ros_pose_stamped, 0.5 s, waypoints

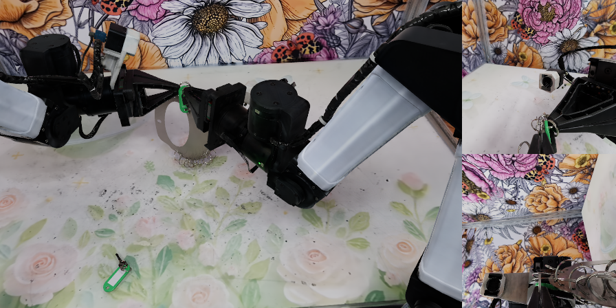R 335 5 191, 76 65 7, -4 16 -99, 2. L 352 40 188, 13 -99 -4, -99 -13 6, 2. Camera -137 -39 512, 71 -3 -71, -6 -100 -2
right_pose: {position: {x: 0.3346, y: 0.0055, z: 0.1907}, orientation: {x: -0.595, y: 0.330, z: -0.256, w: 0.687}}
right_gripper: {position: 0.0017}
left_pose: {position: {x: 0.3525, y: 0.0396, z: 0.1876}, orientation: {x: 0.556, y: -0.460, z: 0.506, w: 0.473}}
left_gripper: {position: 0.0024}

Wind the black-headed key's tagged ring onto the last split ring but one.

right_pose: {position: {x: 0.3329, y: 0.0100, z: 0.2006}, orientation: {x: -0.582, y: 0.334, z: -0.248, w: 0.698}}
right_gripper: {position: 0.0000}
left_pose: {position: {x: 0.3504, y: 0.0419, z: 0.2047}, orientation: {x: 0.541, y: -0.464, z: 0.522, w: 0.468}}
left_gripper: {position: 0.0000}
